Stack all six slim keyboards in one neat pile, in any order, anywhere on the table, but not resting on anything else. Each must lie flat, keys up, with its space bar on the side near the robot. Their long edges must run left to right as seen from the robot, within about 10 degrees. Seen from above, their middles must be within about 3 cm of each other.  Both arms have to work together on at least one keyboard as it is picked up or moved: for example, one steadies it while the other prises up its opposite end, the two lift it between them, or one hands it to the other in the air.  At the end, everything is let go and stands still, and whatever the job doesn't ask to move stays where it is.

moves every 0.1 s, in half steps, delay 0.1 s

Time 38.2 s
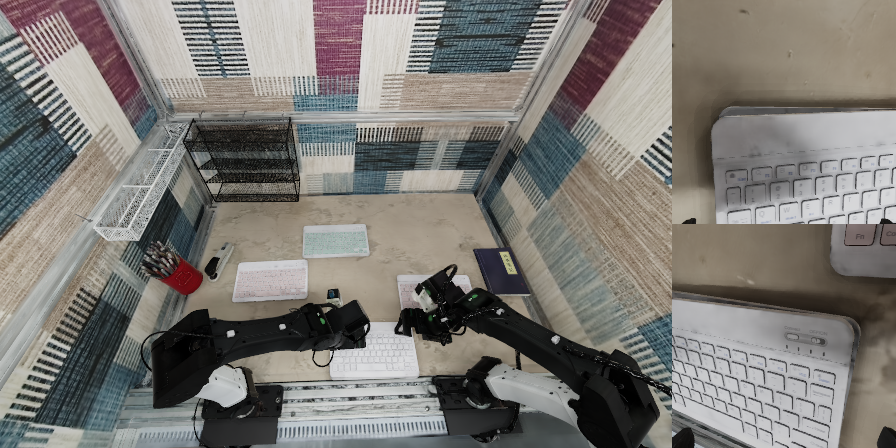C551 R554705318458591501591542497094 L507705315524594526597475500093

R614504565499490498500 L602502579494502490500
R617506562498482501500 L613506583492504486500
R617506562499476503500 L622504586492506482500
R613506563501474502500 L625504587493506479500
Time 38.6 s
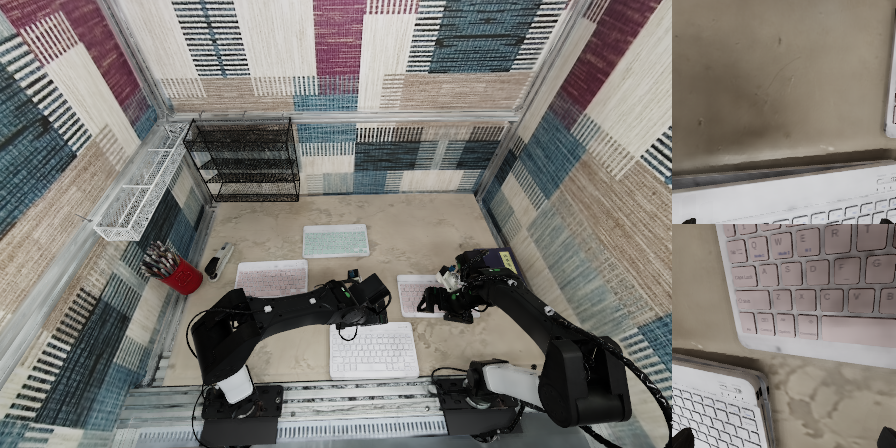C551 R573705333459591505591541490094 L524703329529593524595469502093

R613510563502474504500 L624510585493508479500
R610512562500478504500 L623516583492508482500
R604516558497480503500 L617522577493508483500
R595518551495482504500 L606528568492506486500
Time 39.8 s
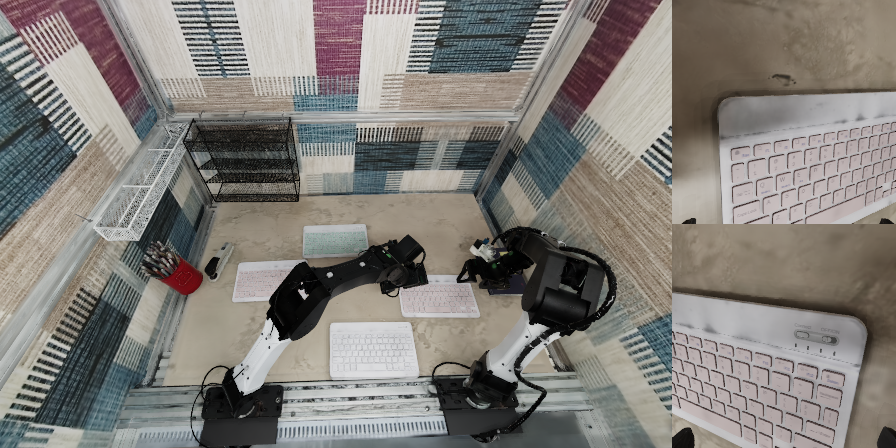C551 R608709358459591505591541501094 L557706355547586519588452500093

R494520476488498503500 L500542496
R494520476488498503500 L500542496
R493518477489498505500 L498538494
R495512483493498503500 L498526496
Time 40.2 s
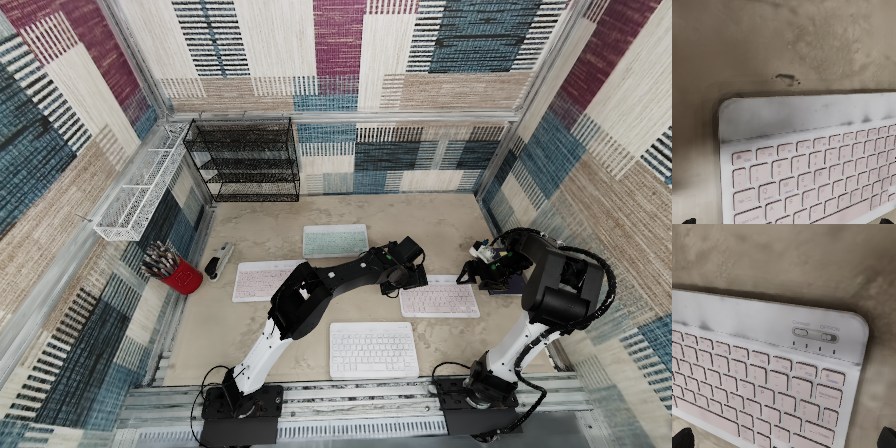C551 R607711357459591503591541501094 L557709355547587518588452501093

R497504488 L501508497
R500500494 L504496500
R498498496 L503494501
L502496499
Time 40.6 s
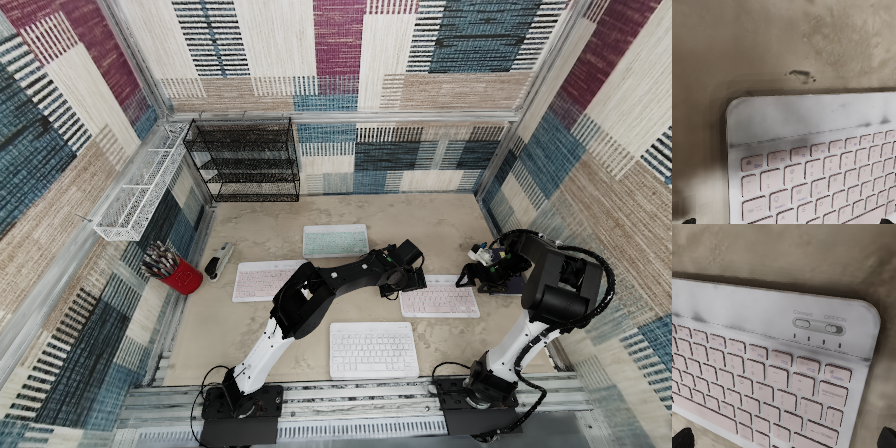C551 R607712356458591500591542501094 L557712355546587517588453501093

L500496500
L502496499
L502496499
L500496500
L500496500
L500496500
L500496500
hold
L500496500
R503504497 L500502494
R505510491500502500500 L499508487500502500500
R505514491 L497516488
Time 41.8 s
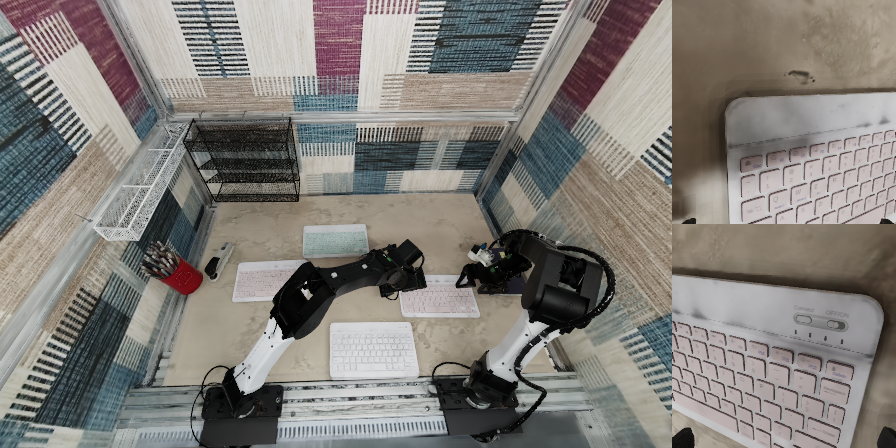C551 R607712355457590499590543500094 L557712354546587517588453501093

R505516496 L497518488
R505516502 L502516490
R506518504506498498500 L505512491
R507518506506498498500 L508514492
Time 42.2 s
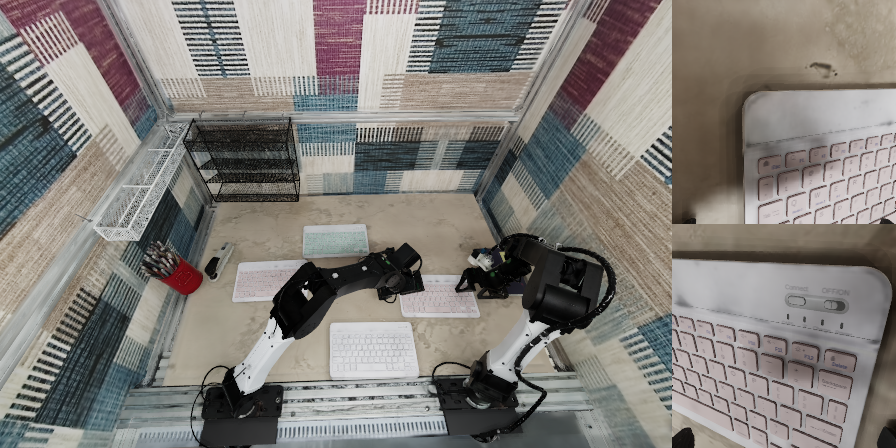C551 R607715352456590498590544498094 L556715353545588517589454501093

R506520510505498496500 L505522491
R500516511 L511522489
R495514509 L514522488
R489512511 L521522487
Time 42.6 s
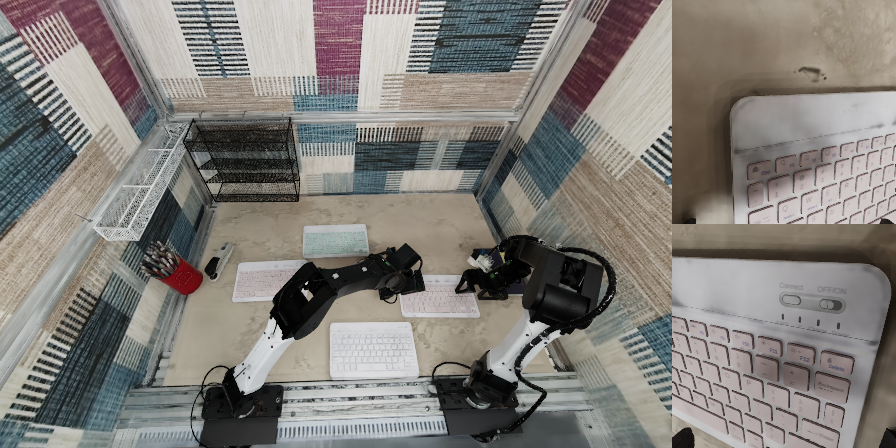C551 R607715352457590499590543498094 L557715354547586518588452500093

R487510510 L526520489
R482510510 L527520491
R478508509 L522518491
R471506508 L520516492
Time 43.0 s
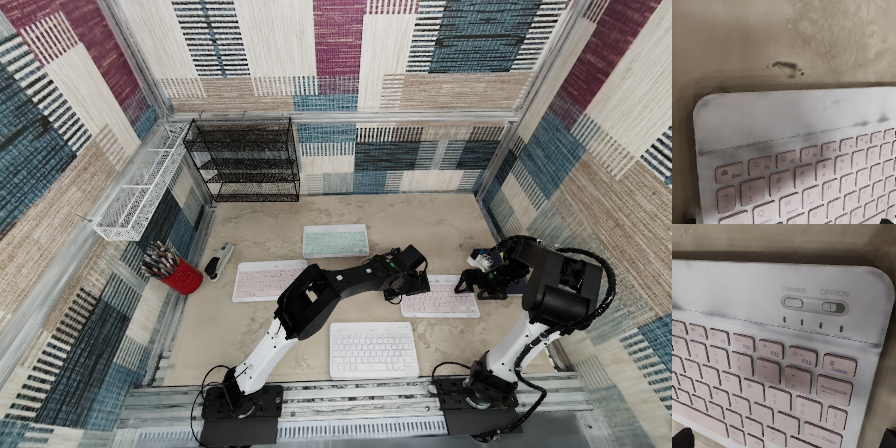C551 R606716352458591499591542498094 L562715353548586518587451499093

R466506508 L520514492
R462504507 L527510491
R459502506 L531506491
R452496505503500507500 L537498491
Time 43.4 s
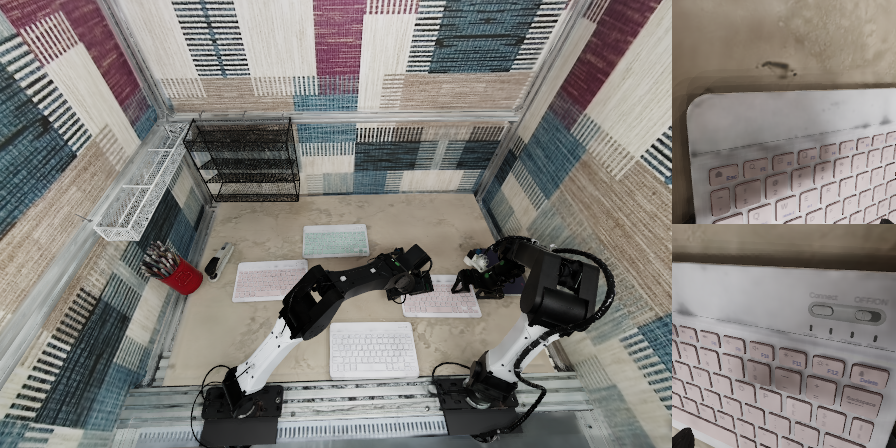C551 R604716352462592499592538499094 L563715354545587517589454501093

R446492505502500510500 L544488490
R443480504502500514500 L547476489501502491500
R445470503501500517500 L551464487502504488500
R449458502501500517500 L555448486504504483500
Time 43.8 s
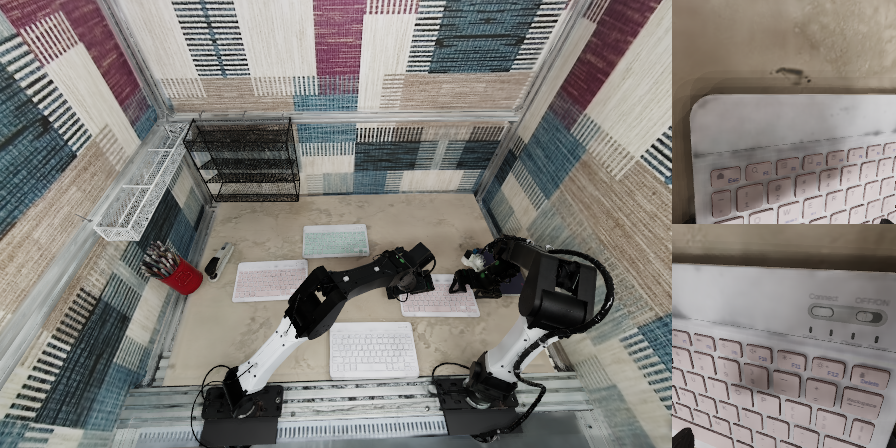C551 R603716353465594500594535499094 L562716354539591517592460503093

R455446501501500517500 L557432487505506481500
R458420502503500518500 L560412488506506478500
R458400504503498518500 L563396489505506476500
R458418504503498518500 L560396488505506476500
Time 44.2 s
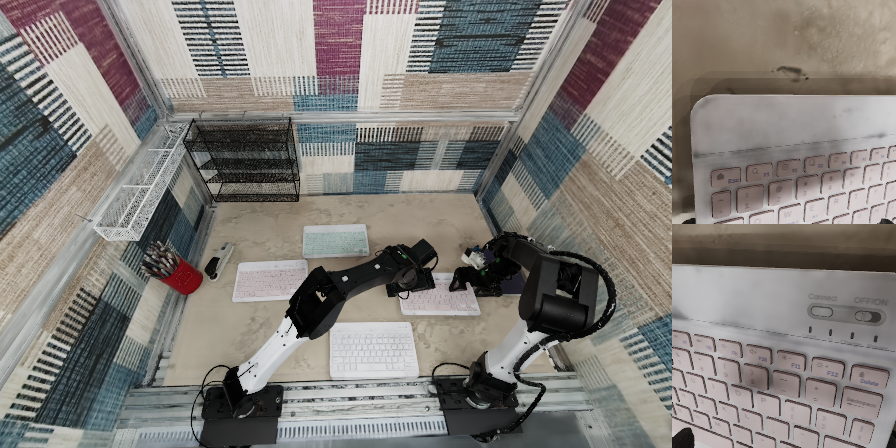C551 R602711353465594500594535498094 L562711354536592516593463504093

R457448501501498519500 L559406486505506476500
R441474483495498519500 L544426475503506477500
R426482474495498519500 L531438465503506477500
R397482456497498519500 L500452444503506477500
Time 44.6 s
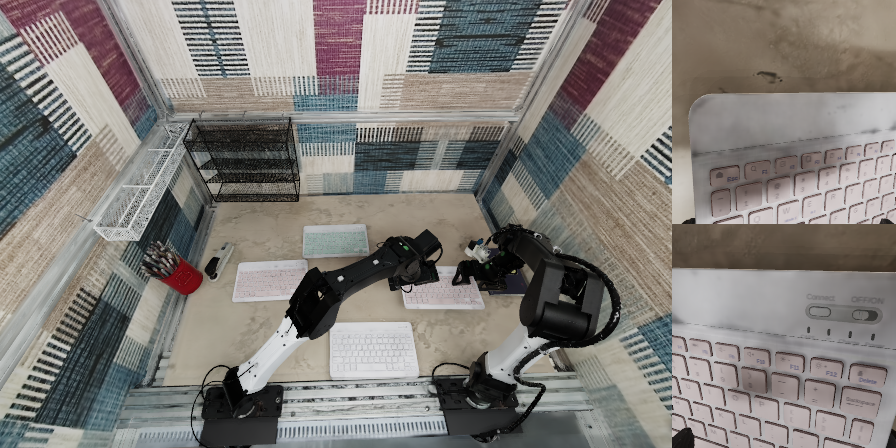C551 R602705354466594501594534499094 L561703354536592516593463504093

R377478443500498520500 L482442432508506473500
R364476438503500518500 L474430426511504465500
R363476442507502517500 L476426436516502461500
R362478445508504518500 L474430442516500461500
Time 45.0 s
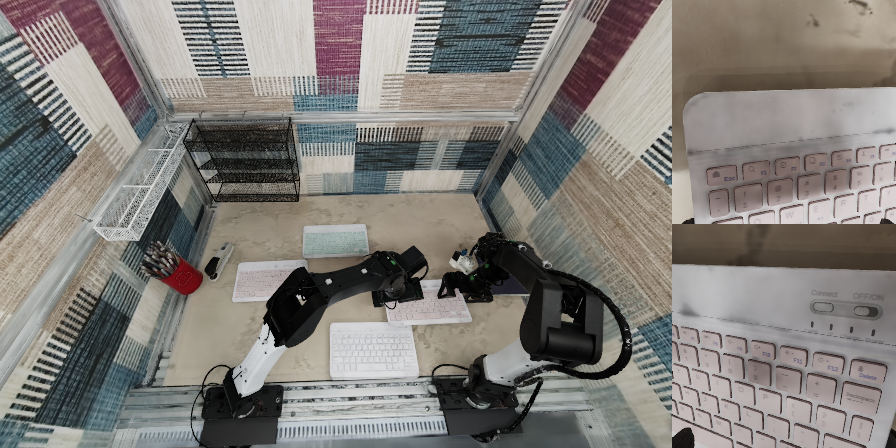C551 R586705342466594496594534502094 L546707341530595512595469505093

R363478447506506519500 L474434444516500461500
R366478448504508520500 L472434444518500460500
R366478448504508520500 L471434445518500460500
R364476448504510520500 L471434447518500460500
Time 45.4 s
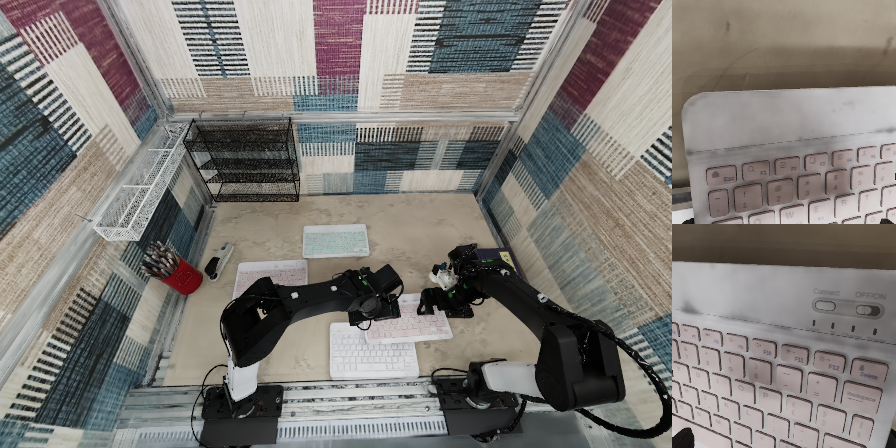C551 R569704329466594496594534505094 L529707328530595512595469506093

R362474449504510520500 L472436449517500463500
R366476458506512519500 L478442453517500463500
R367476467507514521500 L484448457515500463500
R384482488509516522500 L506458474513500464500
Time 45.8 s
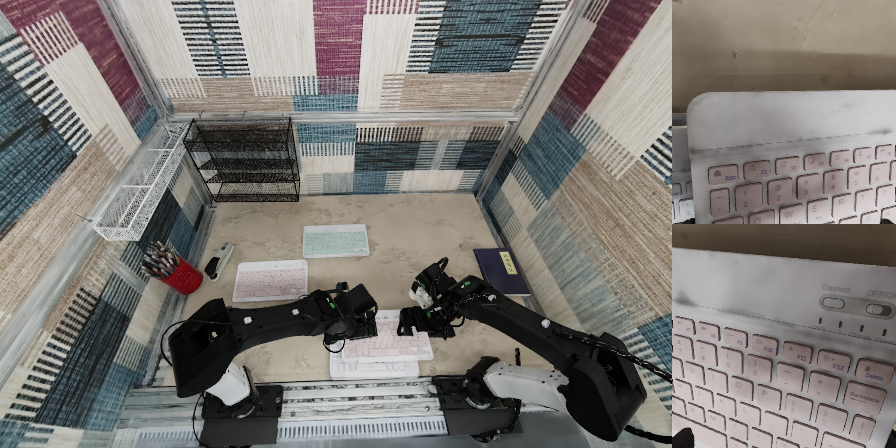C551 R553704315469595492595532507094 L513705315532594514594467506093

R396484506513516525500 L523466488512500467500
R418490526513514527500 L545474503513500469500
R426496535514510529500 L556480509513500469500
R434496538514506529500 L560482514512500467500
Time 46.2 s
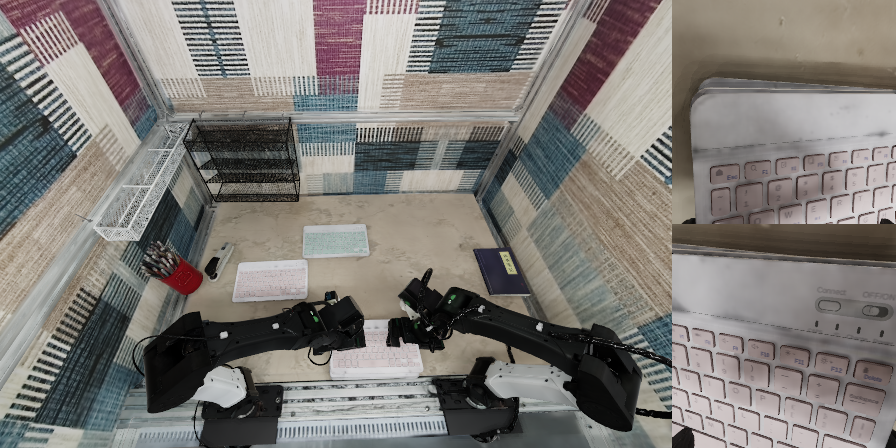C551 R547707310471595492596529501094 L507707311533593515594466506093

R436496538517502530500 L559486517510500468500
R439496536517498530500 L554490516510502468500
R442496537518498532500 L551496518509502470500
R451496538517498530500 L541498515509502470500
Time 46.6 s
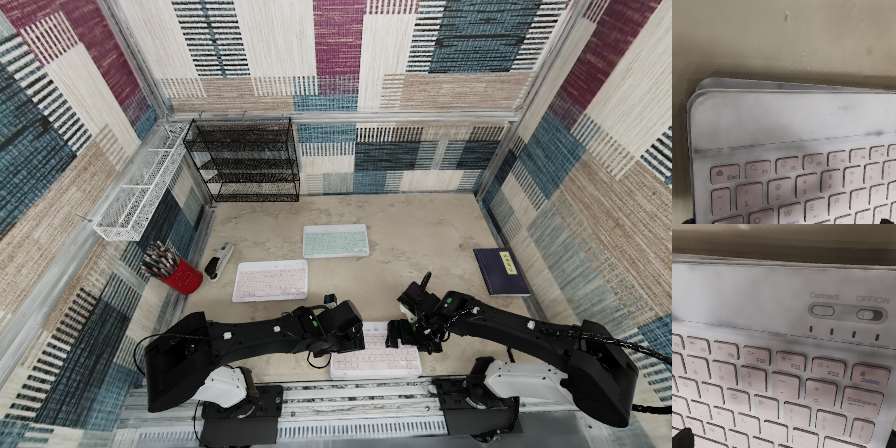C551 R547711310471595492596529499094 L507710310535592516593464506093

R462496538517498530500 L530500516508502473500
R476490536516496528500 L514496514509502475500
R494488533515496526500 L496500512506502478500
R505478528515494520500 L482496510506502484500
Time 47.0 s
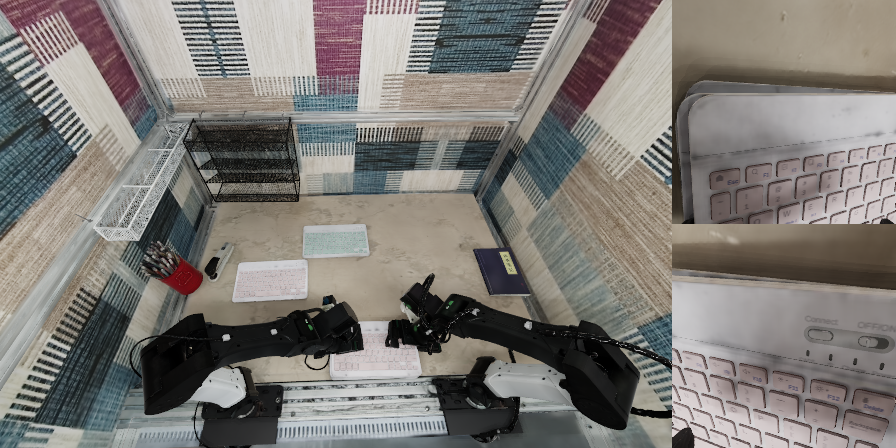C551 R547714311466594494594534498094 L507711311541589517590457505093

R515474520512494514500 L470494506505504491500
R509456511508492510500 L469470504506502498500
R507440506506492508500 L474446500
R498448505505492507500 L486454497
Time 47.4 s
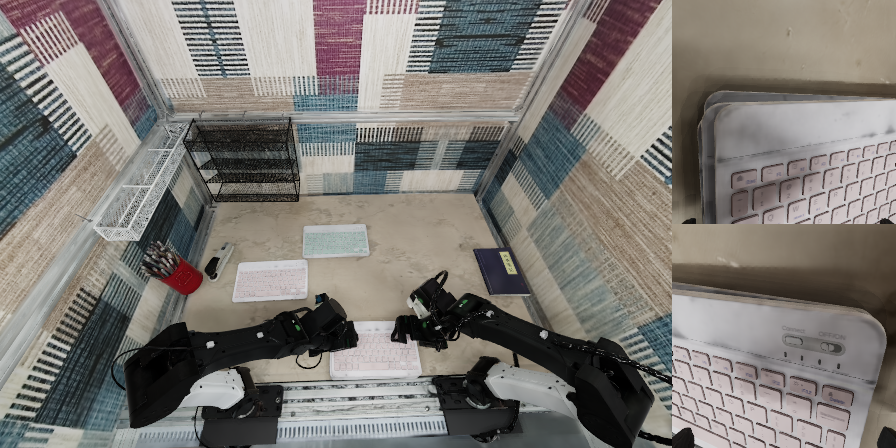C551 R551710313461592497592539499094 L504709312546587519588452505093

R491460510508494508500 L491470499
R490478508506496504500 L491492499
R489484509506496504500 L490500498
R486482514507498506500 L494496500
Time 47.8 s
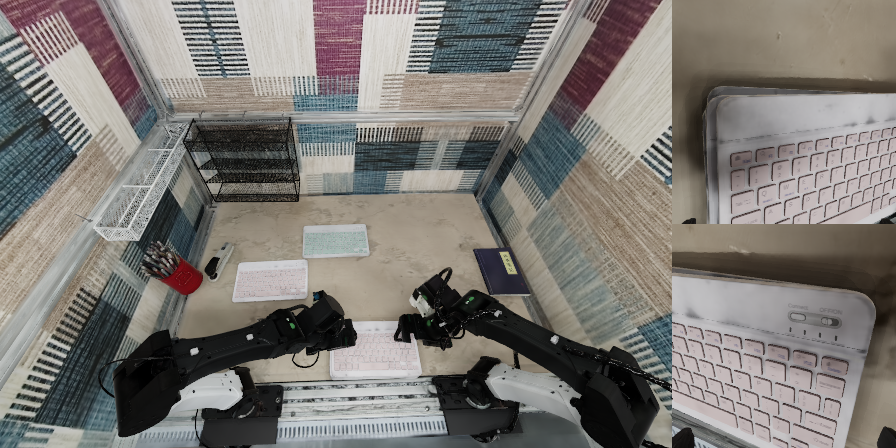C551 R552707313461592496592539500094 L503704311546587519588452504093

R485482517508498508500 L497494503
R485484517508498508500 L499494503
R488488512507498506500 L501494502
R491492510506500504500 L503494501
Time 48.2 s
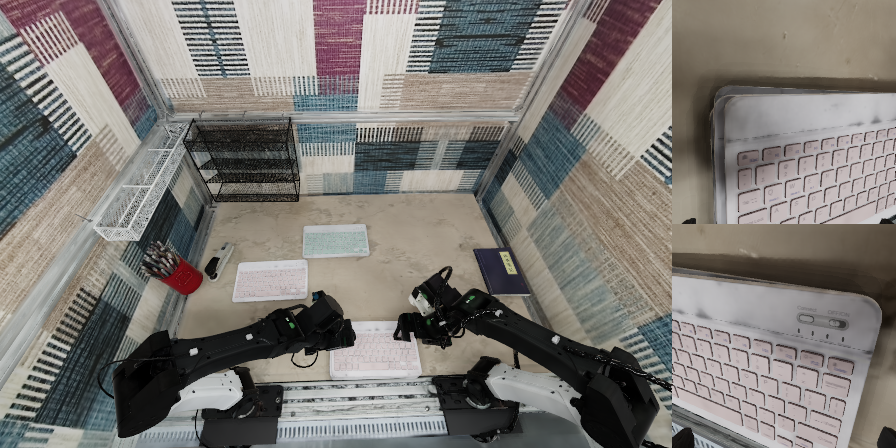C551 R551705313460591497592540502094 L502704311546587519588453504093

R494494507 L503496501
R496496506
R499498503
hold
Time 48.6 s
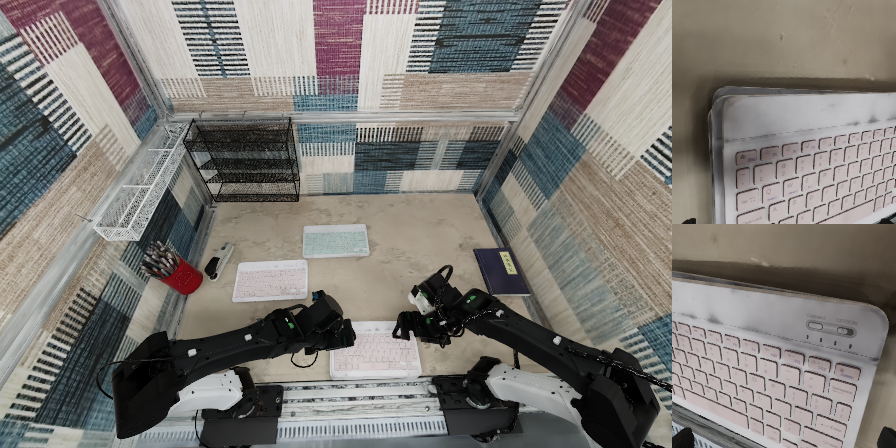C551 R551705314458591498591542503094 L502704311546587519588453504093

hold
hold
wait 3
R497492519 L495496519
R492482538 L490494539
